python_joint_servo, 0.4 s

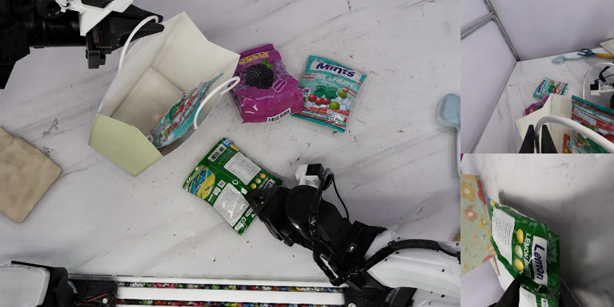R joints 54 81 13 32 2 91, 183 -45 25, 48 64 -60, -36 -48 -80, 35. L joints -6 86 83 -35 63 53, 347 110 334, 24 -93 -28, -94 -15 -30, 4. Camera -2 -4 788, 35 1 -94, 3 -100 0
right.servo_j([0.945, 1.419, 0.219, 0.557, 0.040, 1.583])
right.gripper.move(0.035)
left.servo_j([-0.112, 1.496, 1.444, -0.611, 1.106, 0.931])
left.gripper.move(0.004)

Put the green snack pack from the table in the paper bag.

right.servo_j([0.944, 1.434, 0.248, 0.546, 0.025, 1.571])
right.gripper.move(0.026)
left.gripper.move(0.001)
